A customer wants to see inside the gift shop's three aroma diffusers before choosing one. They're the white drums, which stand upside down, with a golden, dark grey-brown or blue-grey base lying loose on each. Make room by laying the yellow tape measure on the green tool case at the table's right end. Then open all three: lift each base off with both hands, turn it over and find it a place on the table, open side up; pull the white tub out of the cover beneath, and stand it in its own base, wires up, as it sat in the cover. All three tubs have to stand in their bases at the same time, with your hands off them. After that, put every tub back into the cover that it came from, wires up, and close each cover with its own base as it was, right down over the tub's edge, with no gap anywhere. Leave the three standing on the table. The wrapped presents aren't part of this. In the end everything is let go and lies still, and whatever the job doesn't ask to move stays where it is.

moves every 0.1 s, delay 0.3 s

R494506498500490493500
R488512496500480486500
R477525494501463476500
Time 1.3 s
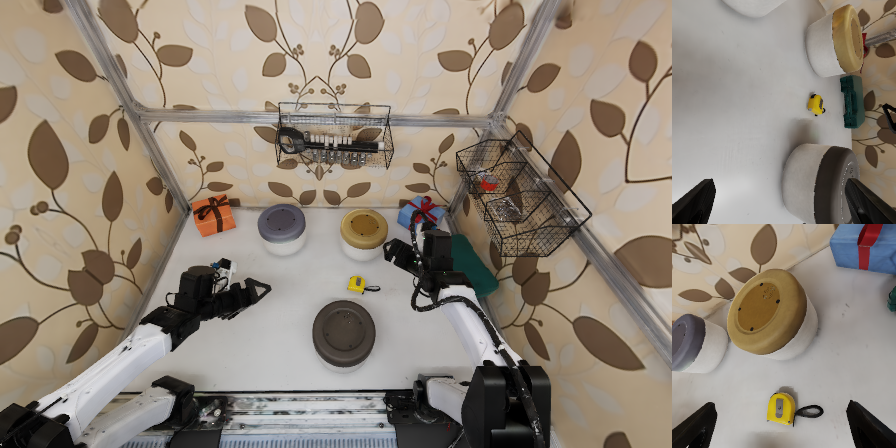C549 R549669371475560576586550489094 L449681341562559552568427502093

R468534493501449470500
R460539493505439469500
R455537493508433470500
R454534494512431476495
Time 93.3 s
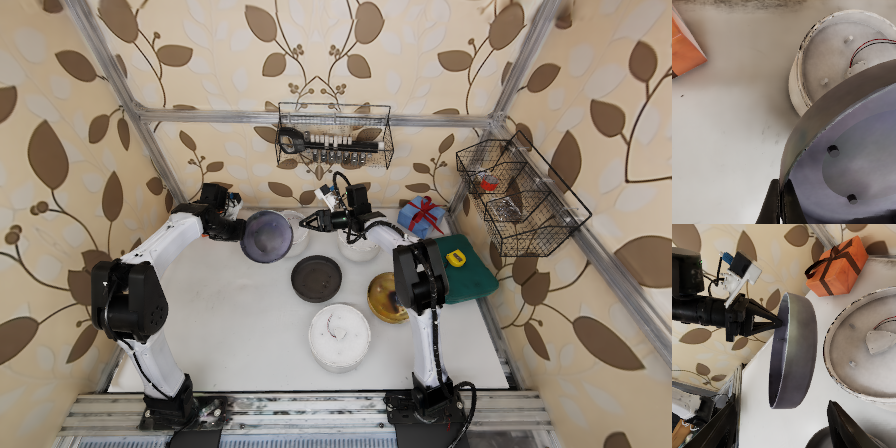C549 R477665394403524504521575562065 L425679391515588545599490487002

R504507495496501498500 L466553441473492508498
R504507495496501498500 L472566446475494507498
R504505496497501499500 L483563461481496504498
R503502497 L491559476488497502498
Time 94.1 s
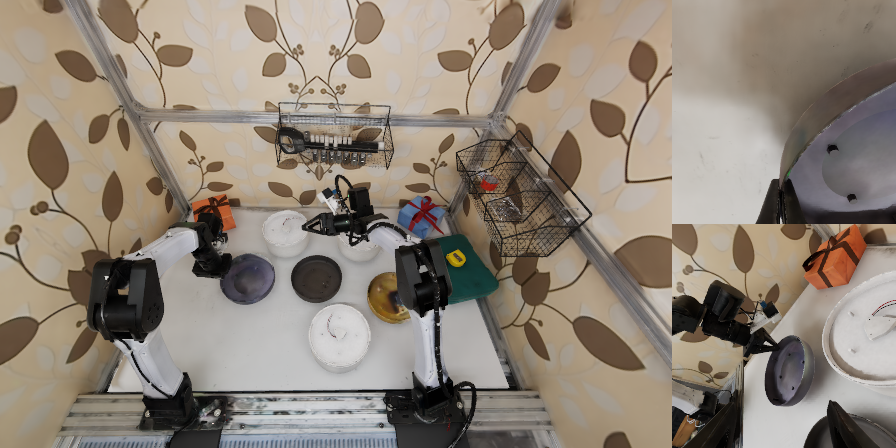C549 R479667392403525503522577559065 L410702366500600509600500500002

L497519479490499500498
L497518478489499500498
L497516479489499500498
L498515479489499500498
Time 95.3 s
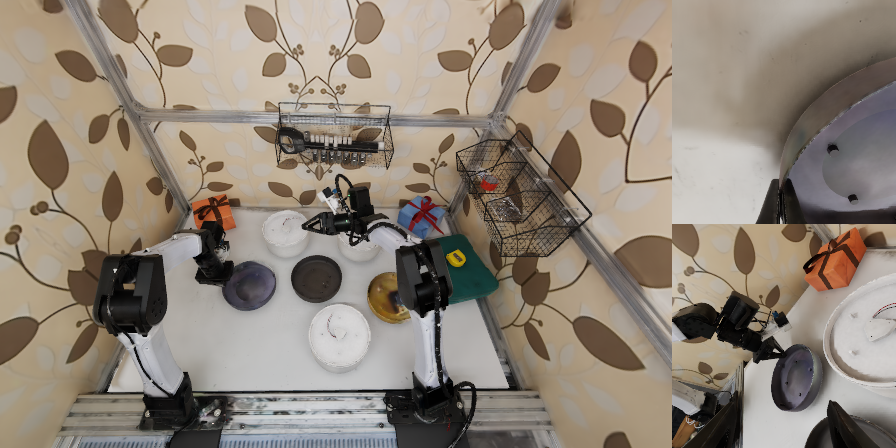C549 R479667392403525504522577560065 L410709364502600504600498502002

L499503499
R512508508504508493500 L499503499499501502523
R523515516508516486500 L498504499499501502523
R552522522514529474500 L499498495498501501516
R577523527519538464500 L500487494498501500500
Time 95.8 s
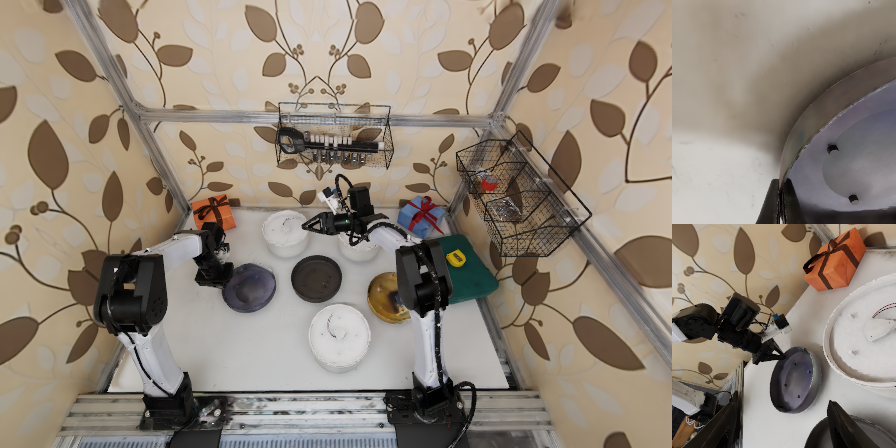C549 R479667392403525504522577560065 L410709363502600502600498502002

R596520527521543456494 L502469497
R604518527521544451494 L504455499501502498500
R601519523517542450494 L516440521511508493500
R598522520513540450500 L529430540520515488500
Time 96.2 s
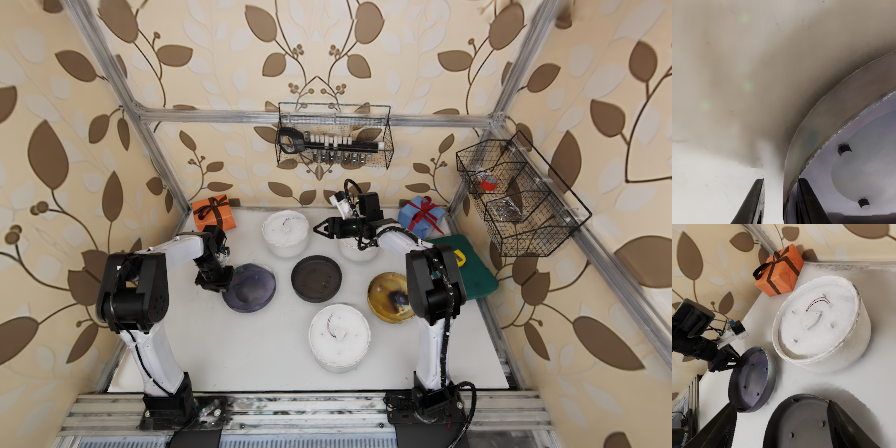C549 R493674397417545533555561557064 L410711360500600497600500502024

R576527515508531460500 L543429557528522484510
R557530510504522470500 L554433565533528482510
R533526504501512483500 L561440568536532481512
R516522502500505492500 L563443571539534481507
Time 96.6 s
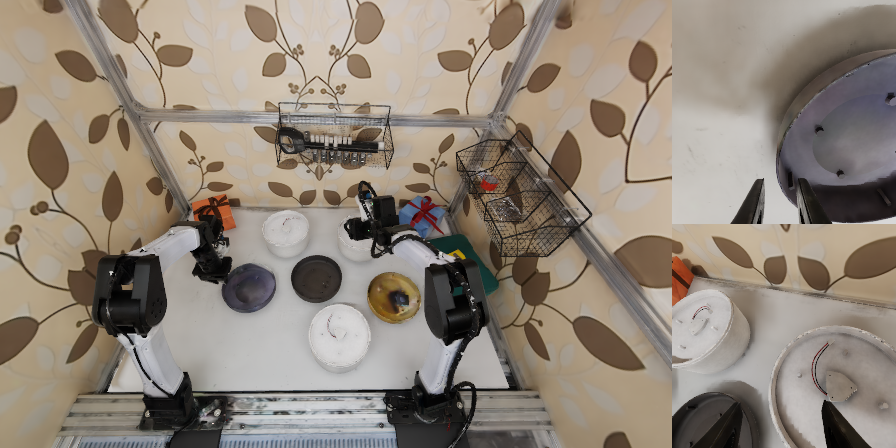C549 R520677404462562568592518534058 L412700365504600503600496496026

R507516502500502496500 L564447574542536482510
R504514501 L566451577544537483507
R503512502 L566462575544537485511
R503512502 L565467574544537487507
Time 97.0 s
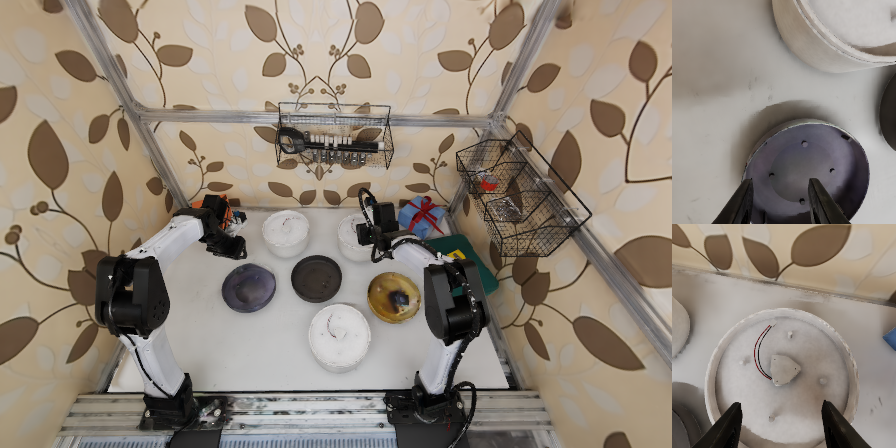C549 R529683405482566573597501523058 L426688383523593528593487467041

R503512501 L552479559536529490506
R503512501 L540487545529522492500
R502512500 L526489526519513494500
R502508500 L517488515512508495500
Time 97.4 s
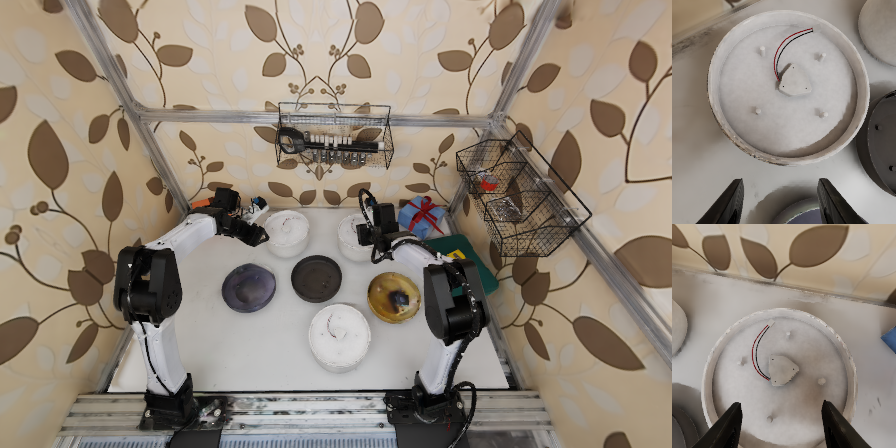C549 R529683405482565574597501523058 L441687402544578544577492437054

R502504500 L513485509509506496500
L512485506507505496500
L512486505506505496500
L512486504506505496500
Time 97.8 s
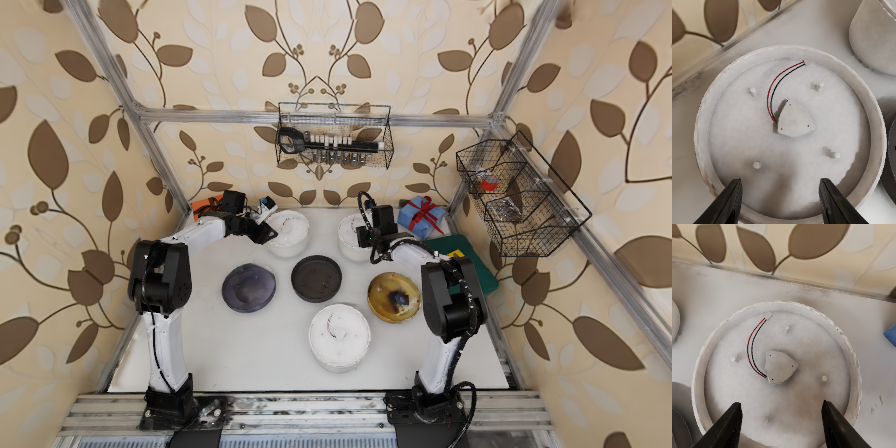C549 R530686405484567573597499523058 L446690409550572548570498429055

L512486504506505496500
L512486504506505496500
L510487503505504497500
L507490502504503498500
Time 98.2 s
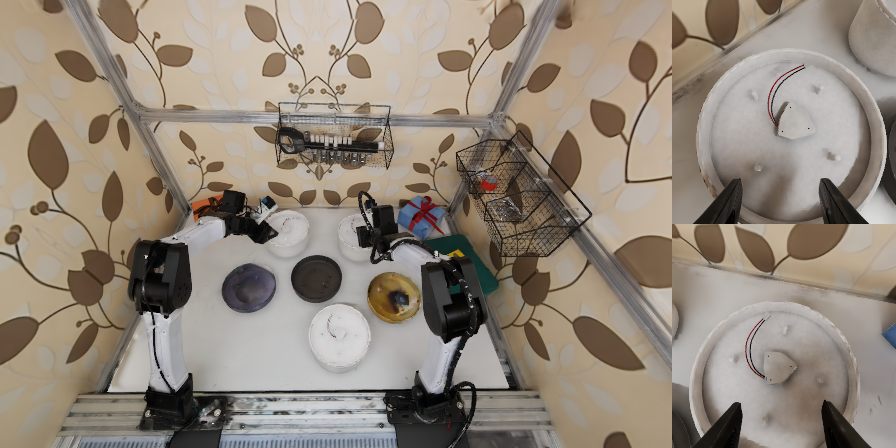C549 R530686405484566573597499522058 L446690409551571549570499429055

L504492502503502499500
L501494502
L500495502
L499496501
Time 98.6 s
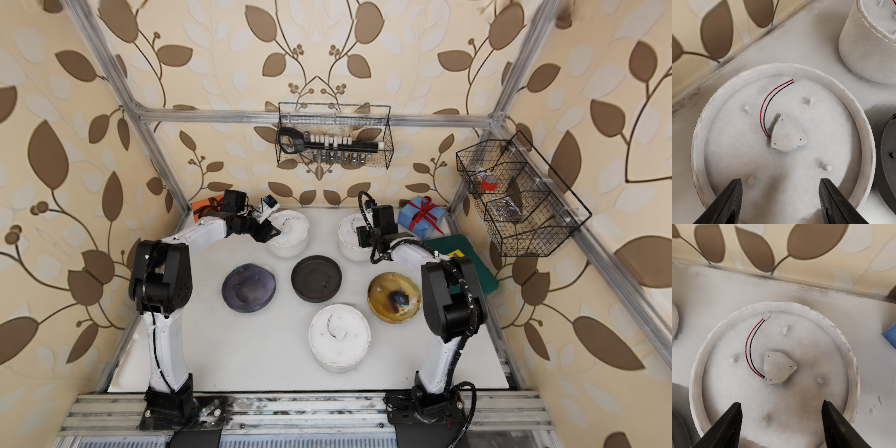C549 R530686405484566573597499522058 L449688410554568549567499426055

L499496501
L499496501
L499496501
L499496501
L499496501
L499496501
L499496501
L499496501
L499497501
L499497501
L499497501
L499498500
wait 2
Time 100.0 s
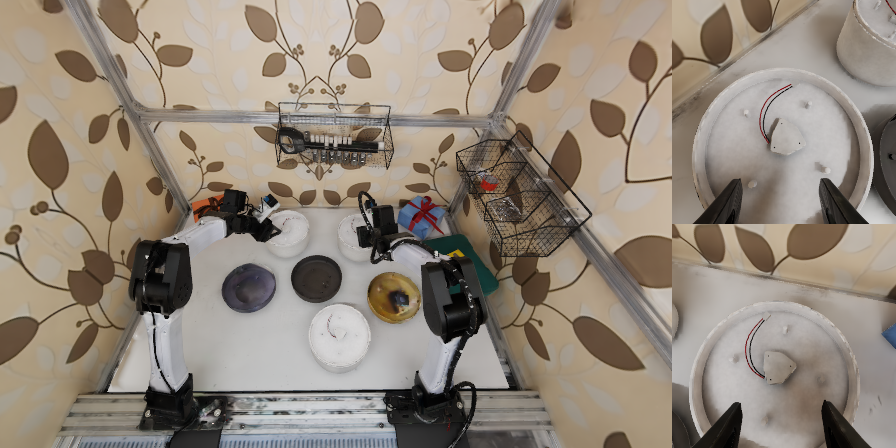C549 R530686405484566573597499522058 L449688410555567550567500425055

hold
R498501504 L505502497498505500500
R497502509 L510505494497510501500
R493505520 L519506503498517500500
R490506532 L527514510498521500500
R490508531503499501500 L525530512497517500500
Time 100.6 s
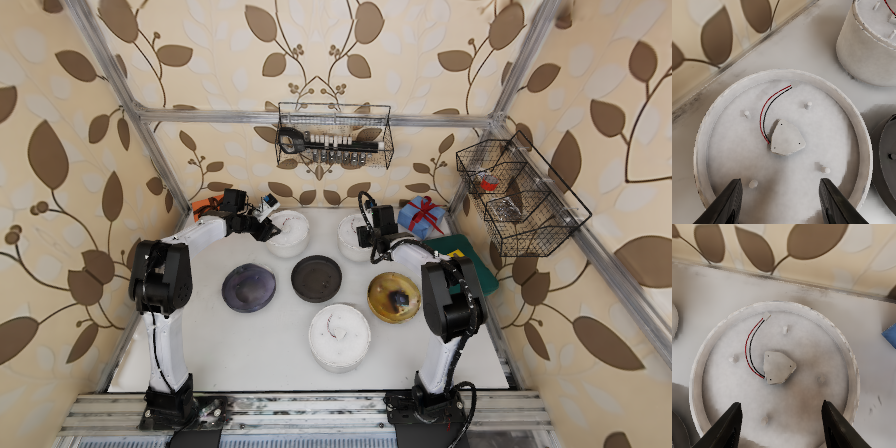C549 R530687405484567573597499522058 L449686410556567549566501424055

R492511523503499501500 L520544506495511500500
R494513513 L512547497493506500500
R495512511 L508541497494503499500
R496508508502500501500 L506533498495502499500
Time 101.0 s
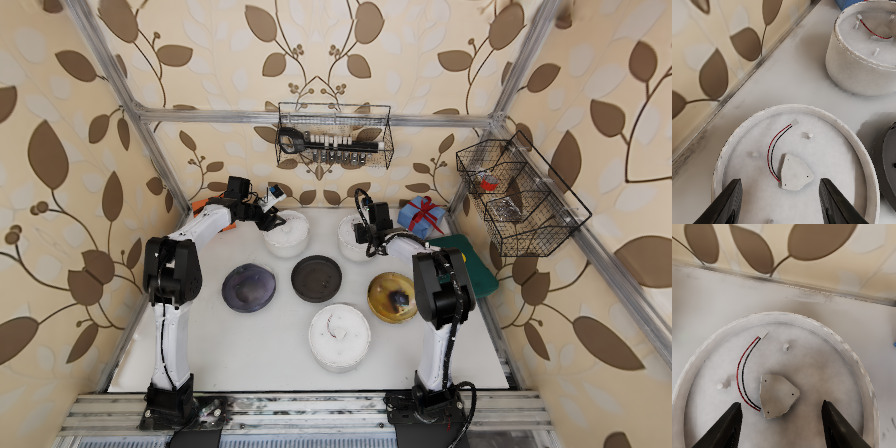C549 R528691412484567572597499522058 L455683417562564545554507416055

R496506506 L506530497495502499500
R497504504 L506530495495502499500
R497503503 L505529495494502499500
R497502502 L505528495495502499500
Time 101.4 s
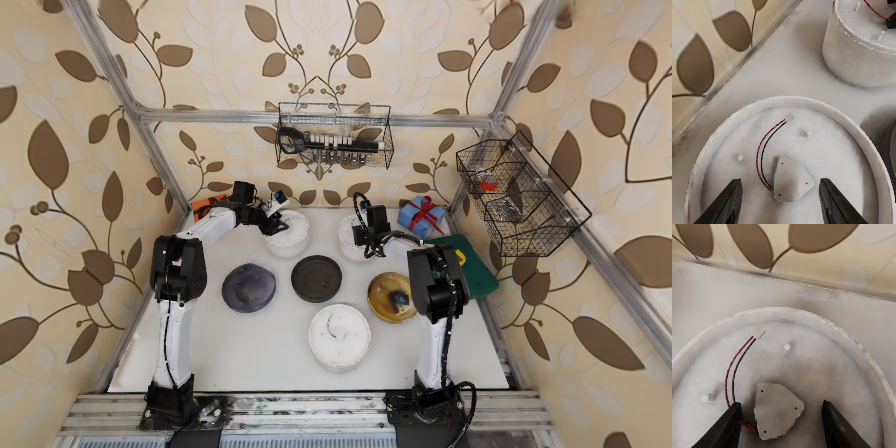C549 R528696414484567572597499522058 L456688417563566542552505415055

R497502502 L505528494494502499500
R497503501 L505527495494502499500
R498503501 L505528494494502499500
R498503501 L504525495495502500500
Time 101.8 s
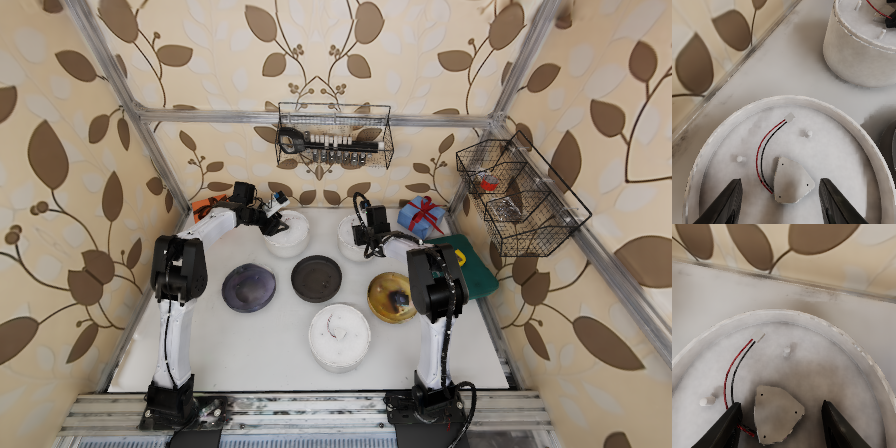C549 R528696415484566573597499522058 L456689417563565542552505415055

R499502501 L503516496497501500500
L502505498
hold
hold
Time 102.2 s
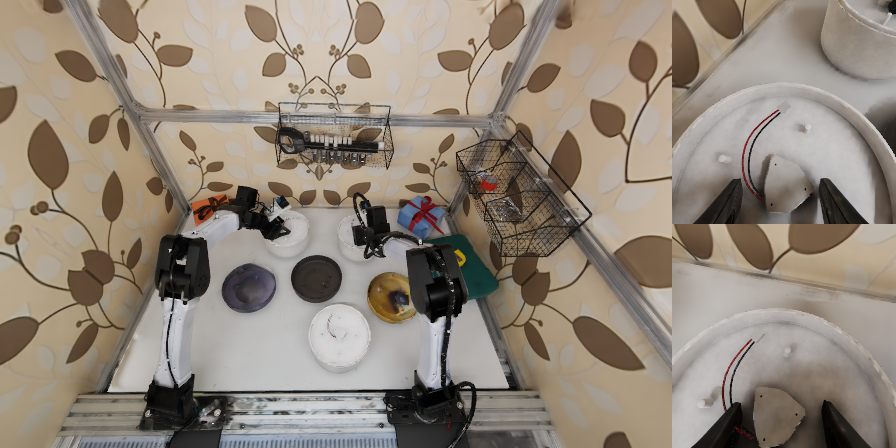C549 R528697415484566573597499522058 L457695416564567538551501414055

hold
hold
R499500500499500500462 L499499499499500500464
R500500500499500500462 L499500499499500500464
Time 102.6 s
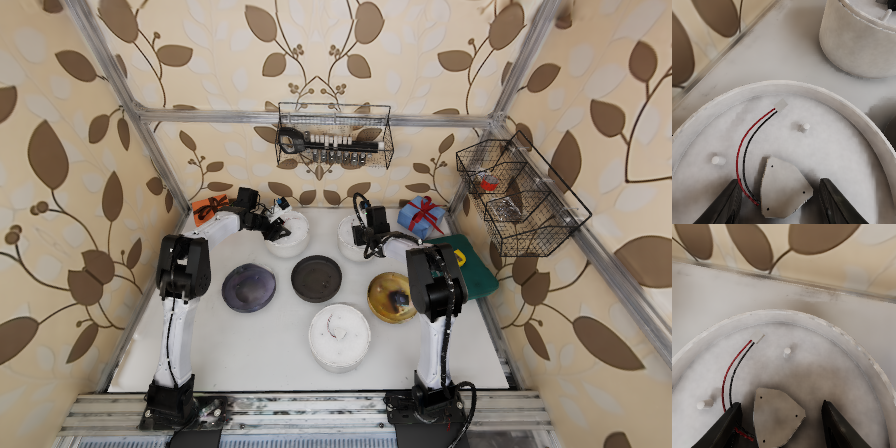C549 R528697415484566573597499522058 L458696416564567538550501414055

R500500500499500499481 L499500499499500500481
R501500500499500499485 L498500500500499501486
R501500500499500499485 L498500500500499501486
R501500500499500499485 L498500500500499501486
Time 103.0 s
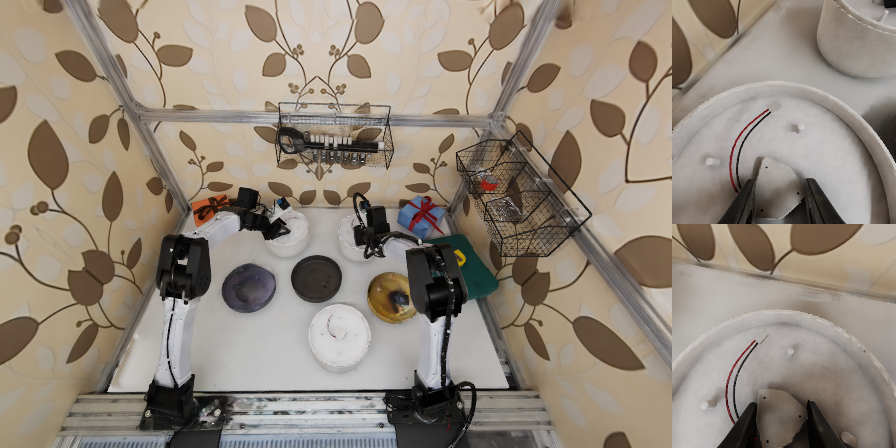C549 R527697415483566573597500523035 L458696416565566537550500413035

R500497500500500499490 L498496500
R500493500501500500490 L498493501501499500490
R501484501503500500490 L498484501503499500490
R501475502505500501490 L498475502505499500490
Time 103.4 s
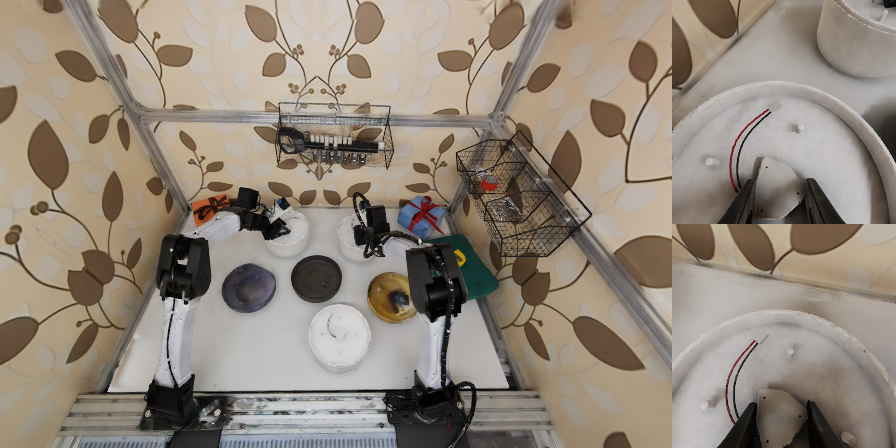C549 R527697415483566573597500523035 L458696416565566538550500413035

R501468500506500501490 L498467500505499500490
R501460499506500501490 L498459499505499500490
R501445498505500501490 L498444497504499500490
R501430498504500500490 L499430496503500499490
R500412501507500501490 L500411504506499499490
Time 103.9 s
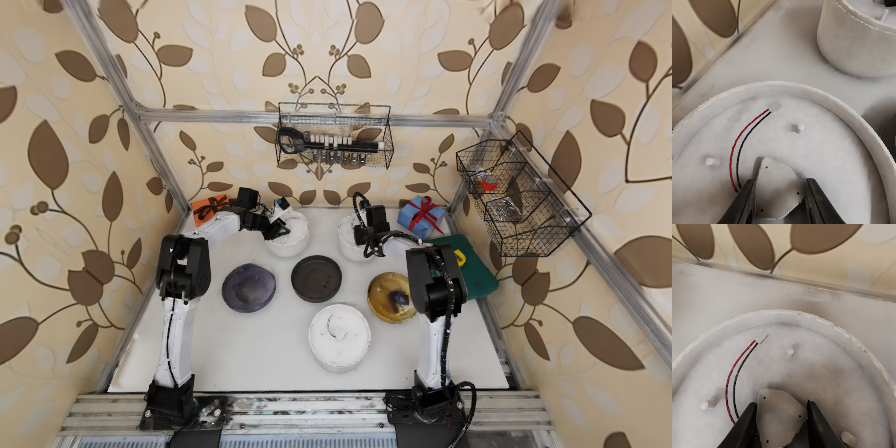C549 R527696415483567572597500523035 L458696416564567537550500413035

R501403502509500501490 L500399511510497498490
R509419480508501500490 L493410494509490499490
R518441458505502499490 L485431473505483501490
R525466436501503498490 L477457450498478502490
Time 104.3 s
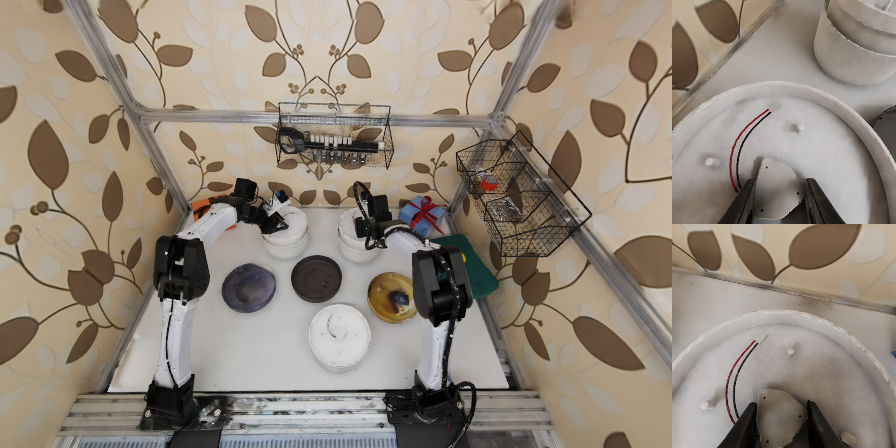C549 R527683415483568572597500523035 L457684415563568537551499414035

R527481429498503497490 L474465446498475503490
R528491429497503496490 L471472448499473502490
R529494431497504496490 L468478450500471503490
R530498431497504495490 L465485453501469502490
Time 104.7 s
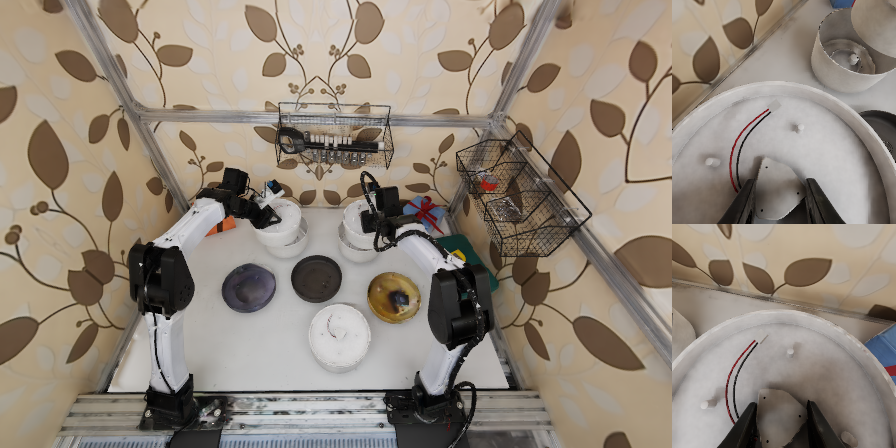C549 R531669403485566573598499522035 L453670403555572542562499421035

R529501431497504495490 L464489456502468503490
R529507435497504494490 L463496462504466502490
R529513439496504494490 L462500467506465502490
R526522452497504494490 L466509475508468501490
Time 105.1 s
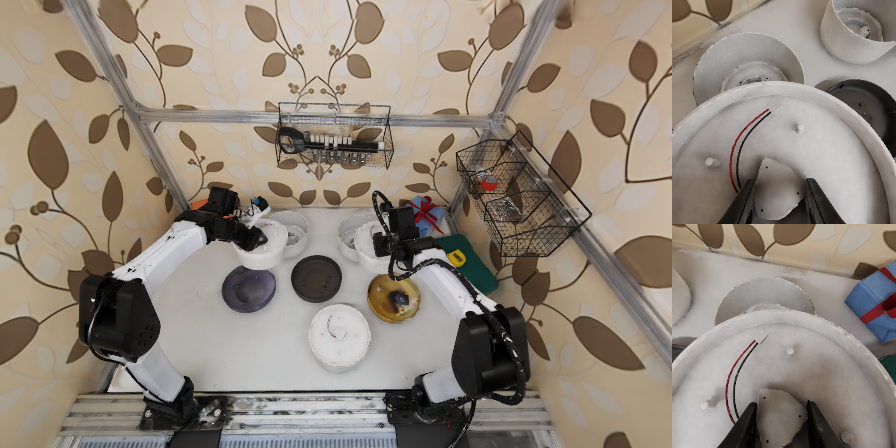C549 R540670381490572568598496518035 L444671381539580547580497440035

R524531462497505494490 L470516483509471501490
R515530478499503496490 L483514496509481500490
R508524492502501498490 L493510506509490499490
R503511501505500500490 L499499514510495498490
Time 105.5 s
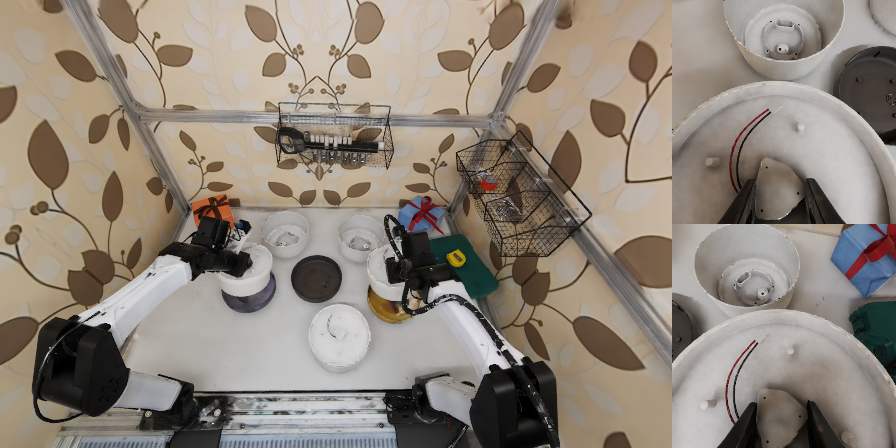C549 R548674364496576565599493515035 L435677366522583551592499462035

R502504504506500500490 L500494514509497498490
R501498505506500500490 L500490513508497498490
R501496505506500500490 L500489513507497498490
R501495505506500500490 L500488512507497499490
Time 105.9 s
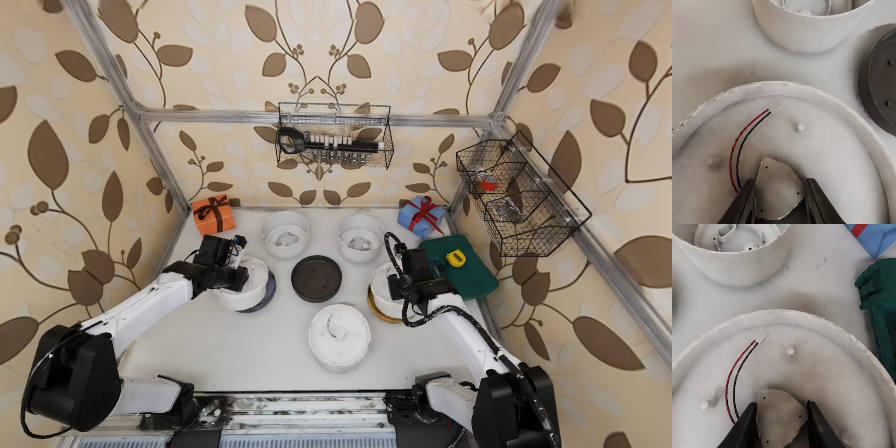C549 R552687356501581558599490513035 L431687360514584552596501473035

R501496504505500500490 L500489511507498499490
R501496503505500500490 L500489511506498499490
R501496503505500500490 L500489510506498499490
R501496502504500500490 L500490509505498499490
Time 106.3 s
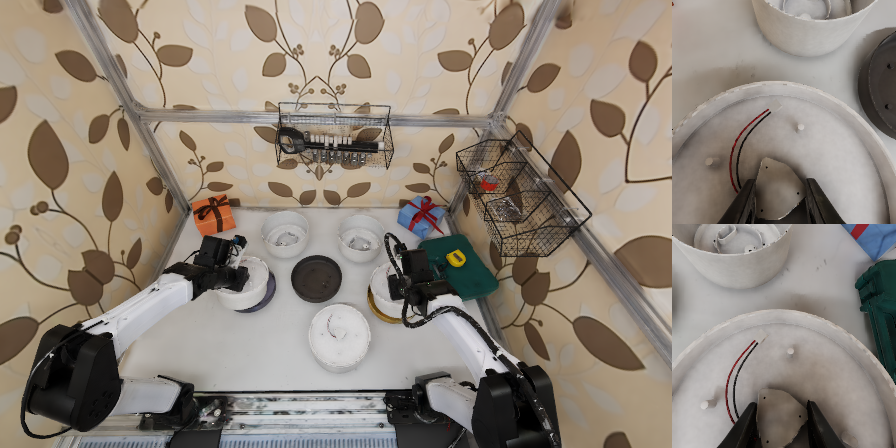C549 R551687357500580559599490513035 L431688360514584553596501473035

R501494502504500500490 L500491508505498499490
R501493503503500500490 L500493505503499499490
R501496502 L500494503
L500495501
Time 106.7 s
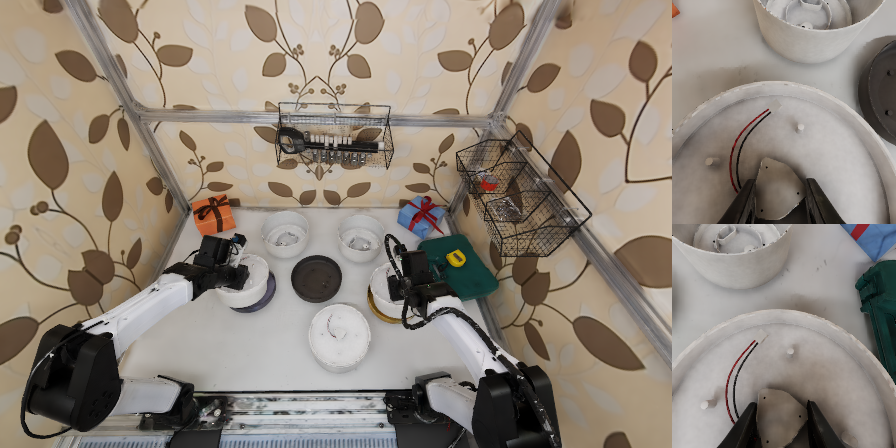C549 R551688357500579561599490513036 L431687362514582556597501474035

L500496501
L500496501
L500496501
L501496501
L501496501
L501497501
L500498500
hold
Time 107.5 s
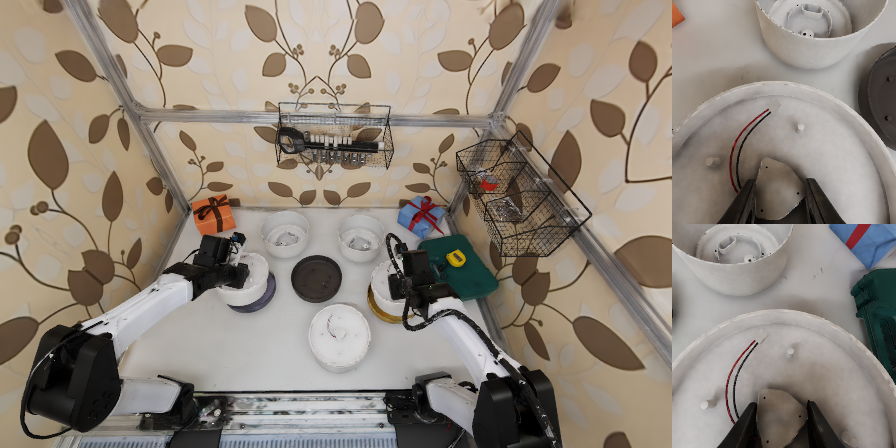C549 R552686357500578563599490512036 L431686363513581557597501475035

hold
hold
hold
R499502501501500500490 L501503501501500500490
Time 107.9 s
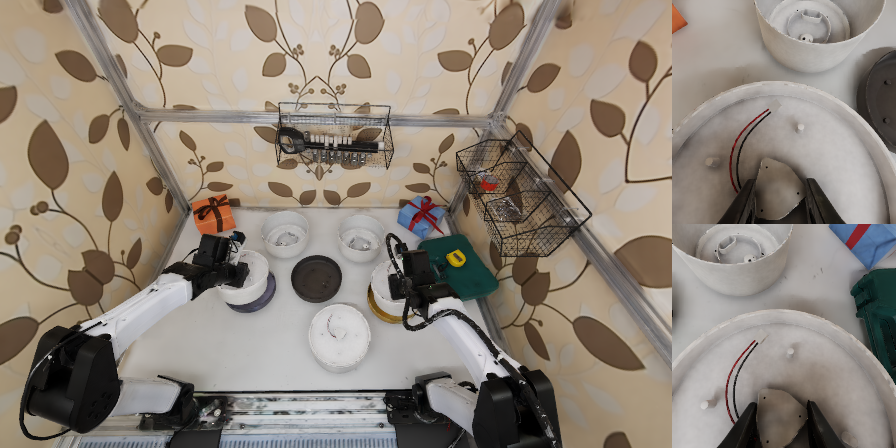C549 R552686357500578563599490512036 L431685363514580558597501475035

R499504502 L501504502
R499507503 L502508503
R499511502 L502512502
R498515501 L502516501
R498517500 L502522500
R498516500 L502526497
R498515500 L502528497497500501490
R498512500 L501526496497499501490
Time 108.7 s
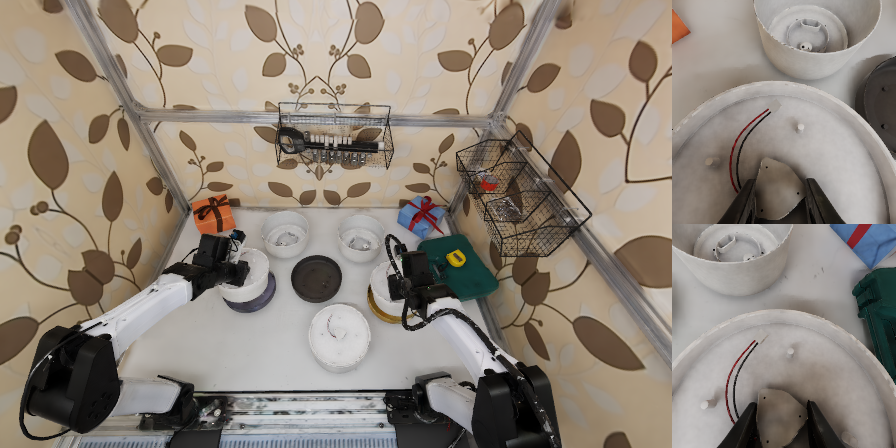C549 R552688358500578563599489512036 L432684365514578560597501475035

R498509500 L501522497497499501490
R497506503 L501519500
R495505506502500501490 L502517503499499501490
R491504511503500502490 L504515510501499500490
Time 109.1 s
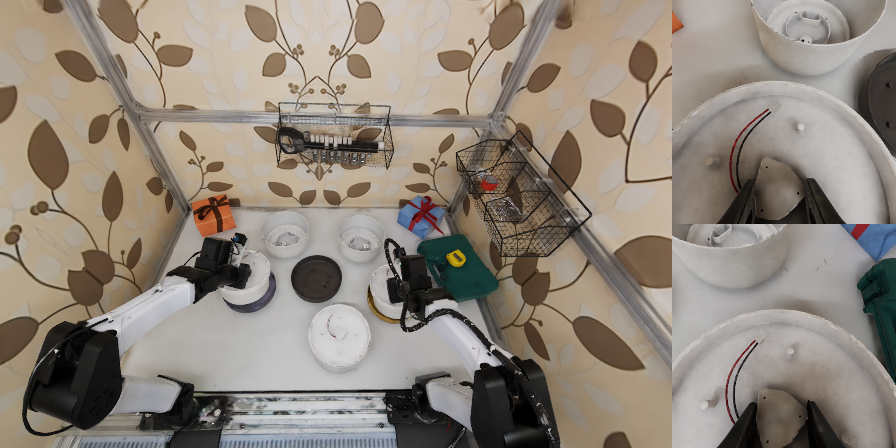C549 R552692358501578563599489512036 L432688364515579560597501475035

R487501516505499503490 L506512516504499499490
R487501513510499506490 L505512515509499497490
R490501510514498509490 L504512511513499496490
R494504503515498510490 L501515501514499496490
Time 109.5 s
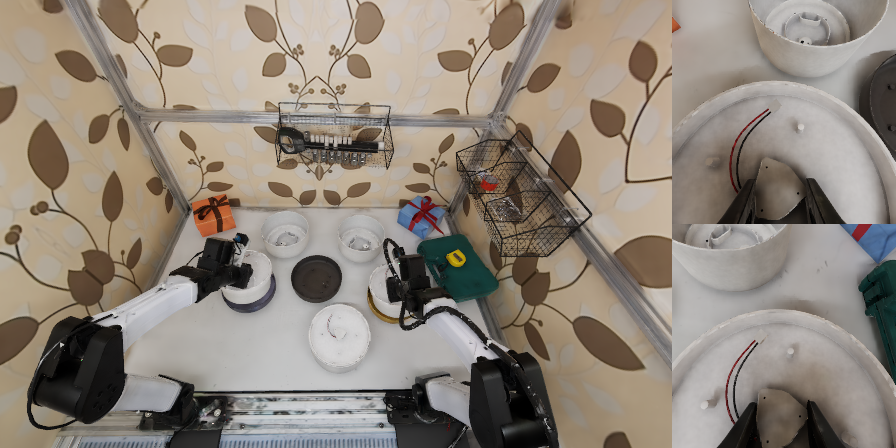C549 R551693359501577563599489512036 L433689366515578561597501475035

R496503499514498510490 L499515496513499496490
R500504497511499509490 L497517490508499497490
R502508493507500507490 L496523485504499498490
R500506495505500505490 L496521486
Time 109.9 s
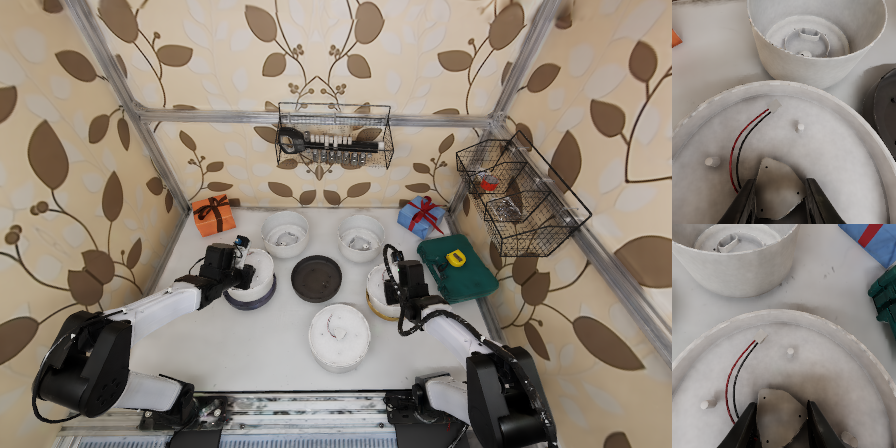C549 R550697360497572569599493512036 L433692368517570569597501475035

R498504496503500503490 L497520488
R497503497 L497519489495500501490
R497503496 L497518489495500501490
R497503496 L497518489495500501490
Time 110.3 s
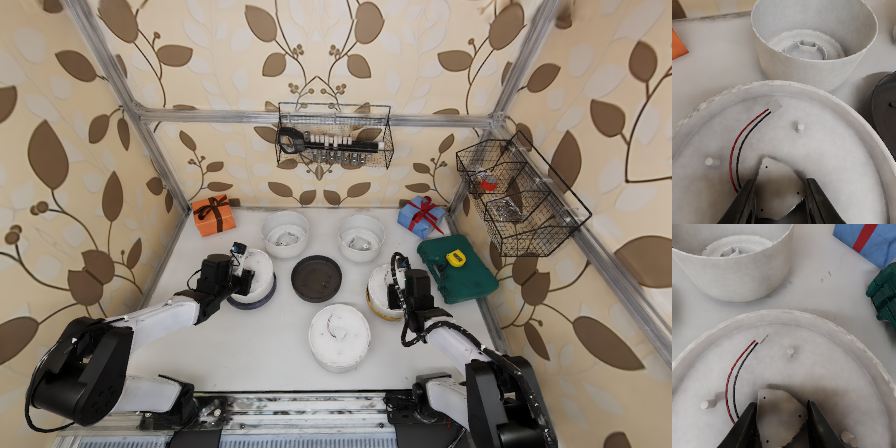C549 R551698359493566575599498511036 L433693367518563575597501475035

R497504496 L498519489495500501490
R497503497 L498518489494500501490
R498503497 L497517490494499501490
R499503497 L497517490493499502490
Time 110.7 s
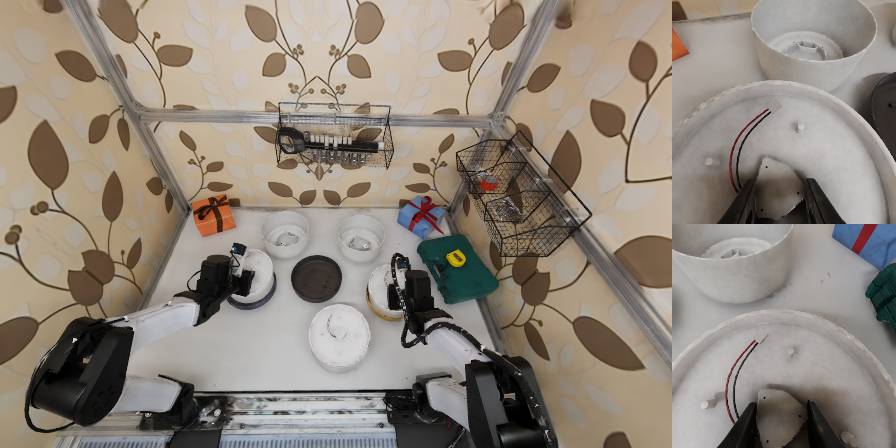C549 R551698359493565575599498511036 L433693367519562576597501475035

R499503497 L497516490493499502490
R499503498 L497516490493500501490
R499503498 L498515491493500501490
R499503498 L498514492494500501490
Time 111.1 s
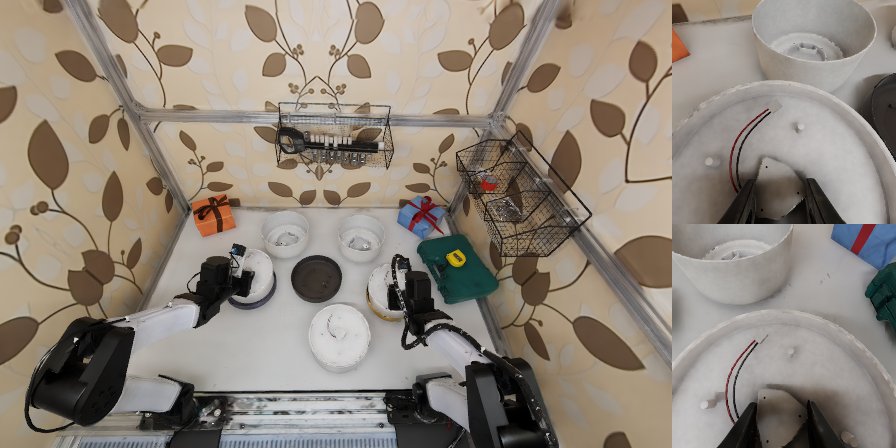C549 R551698359493565576599499510036 L433694367519561577597501475035

R499503498 L498514492494500501490
R499503498 L498514492494500501490
R499503499 L498514492494500501490
R499503499 L498514492494500501490
R499503499 L498514492494500501490
R499502499 L498514492494500501490
R500502499 L498513492494500501490
R500502499 L498513492494500501490
R500502499 L499513492494500501490
R500502499 L499513492494500501490
R500502499 L498513492494500501490
R500502499 L498513492494500501490
R500502499 L498505494497500501490
R500502499 L499497495500500500490
R500502499 L499486497503500499490
R500502499 L500476499506500498490
R500502499 L501467504510500497490
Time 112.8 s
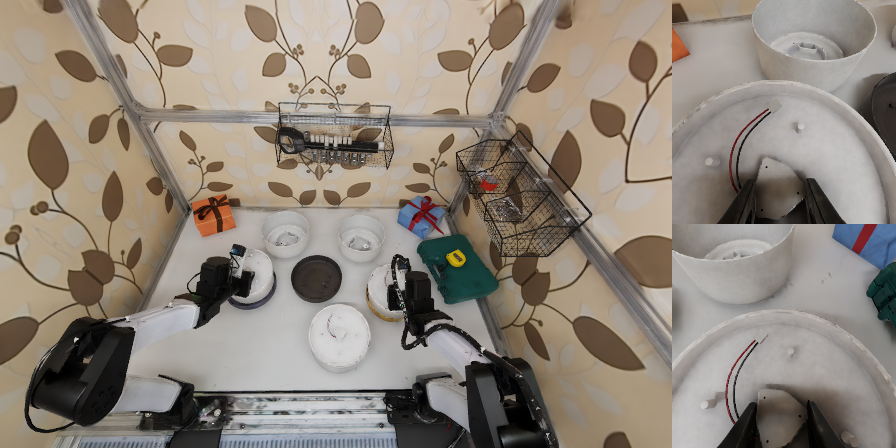C549 R551698359493565576599499510036 L433694367519561577597501475035

R500502499 L505446517519500495490
R500502499 L505445520520500495490
R500502498 L505449520519500496490
R500502498 L505458516511501498490
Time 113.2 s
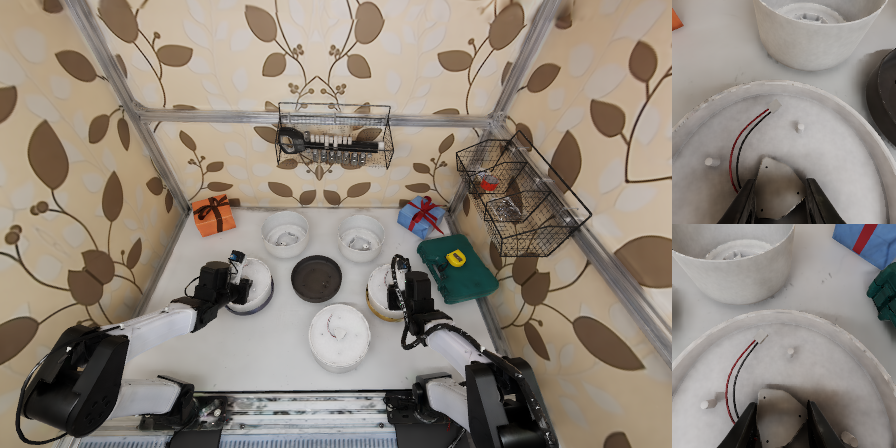C549 R551698359492565576599499510036 L431697361517568572597500476035

R501502498 L504466513503501500490
R501502498 L505465513498501502490
R501502498 L507461517496501502490
R501502498 L507464517495501503490
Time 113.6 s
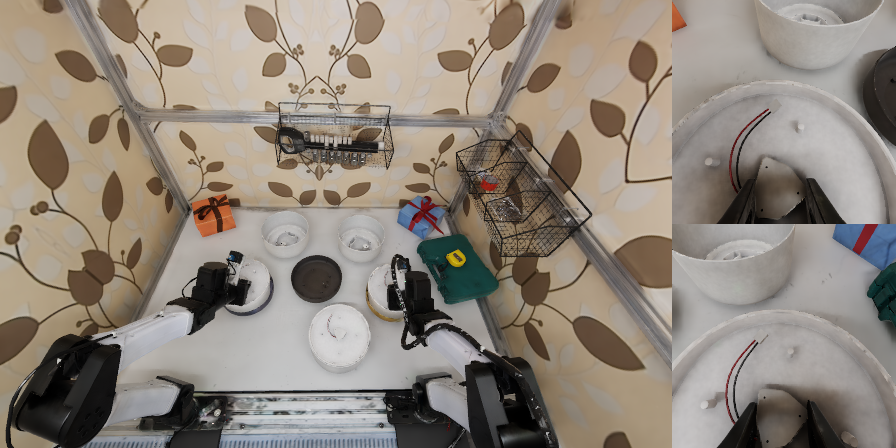C549 R551698359492565576599499510036 L431696359517570570597500476035

R501502498 L508468517494501503490
R500502498 L509466523498501502490
R501502498 L511462530
R501502499 L510464529508500499490
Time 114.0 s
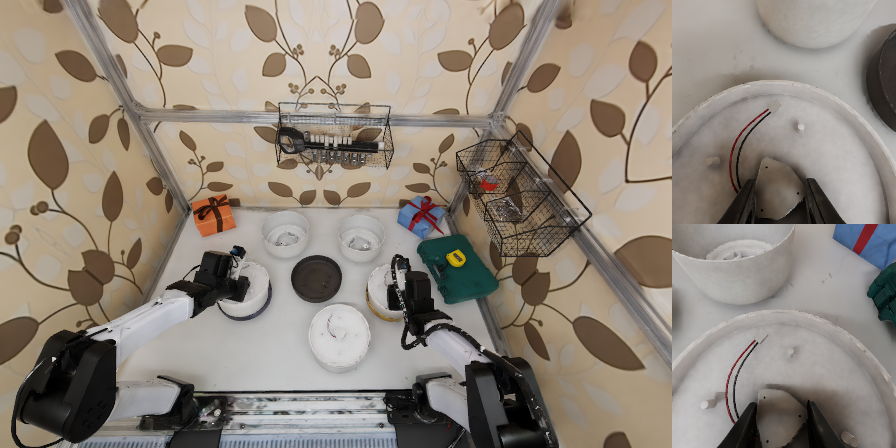C549 R551698359492565576599499510036 L431694358514581557597501476035

R500502499 L509466527511500498490
R500502499 L508467526513500497490
R500502499 L508467527514501497490
R500502498 L508467528515501497490
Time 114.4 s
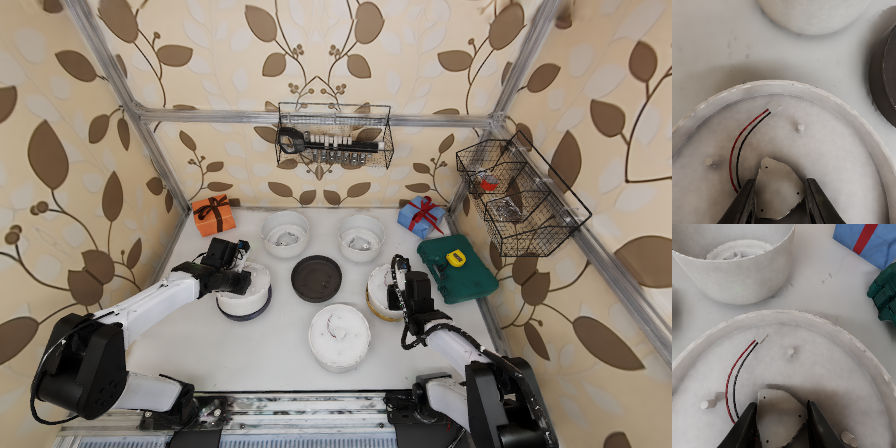C549 R551698359492565576599499510036 L432693358511588547597501476035

R501501499 L508467528515501497490
R501501499 L508469527514501497490
R500501499 L506474524513501498490
R500501499 L505482518510501498490
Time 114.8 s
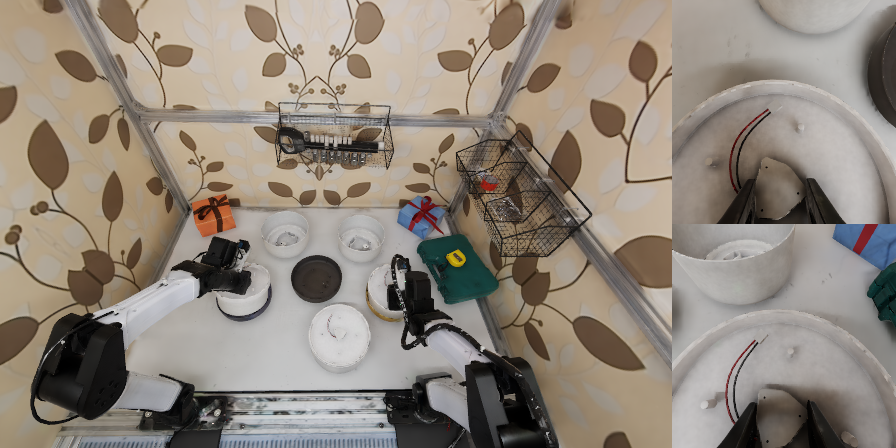C549 R551698359492565576599499510036 L432692359511588546597500476035

L503489511507501499490
L502492507505501499490
L502494505504501499490
L501495503
